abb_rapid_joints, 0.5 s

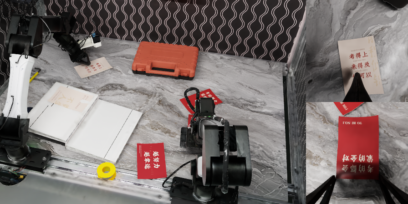R joints 12 53 12 -20 1 4, 198 -265 15, 48 8 -88, 14 -99 -2, 93. L joints 4 136 106 -45 24 56, 513 266 32, 26 -40 -88, -83 -56 1, 0. Camera -569 -286 938, 70 17 -70, 23 -97 0
T_ROB_R: MoveAbsJ [12.4,52.7,11.7,-20.0,1.1,4.5], vmax, fine, tool0;
T_ROB_R: g_MoveTo 92.7;
T_ROB_L: MoveAbsJ [3.6,135.9,106.3,-45.4,24.5,55.8], vmax, fine, tool0;
T_ROB_L: g_MoveTo 0.0;

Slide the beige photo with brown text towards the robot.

T_ROB_R: MoveAbsJ [15.3,53.3,10.8,-19.0,5.2,8.2], vmax, fine, tool0;
T_ROB_R: g_MoveTo 93.4;
T_ROB_L: MoveAbsJ [3.6,135.9,106.2,-45.4,24.5,55.8], vmax, fine, tool0;
